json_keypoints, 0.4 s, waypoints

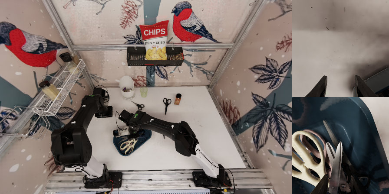R 238 171 49, -2 29 -96, 97 24 5, 34. L 351 324 123, 22 0 -98, 7 -100 2, 43. Camera -51 62 796, 64 0 -77, -1 -100 -1
{"right": {"points": [241.2, 136.6, 163.5, 212.0, 164.4, 47.3, 264.7, 177.6, 49.9]}, "left": {"points": [324.5, 323.8, 240.4, 352.9, 292.2, 123.8, 348.2, 355.4, 122.7]}}

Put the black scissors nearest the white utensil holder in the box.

{"right": {"points": [292.4, 72.1, 238.5, 268.4, 109.6, 122.3, 332.3, 94.7, 122.8]}, "left": {"points": [324.6, 323.7, 240.3, 352.8, 291.9, 123.7, 348.1, 355.5, 122.7]}}
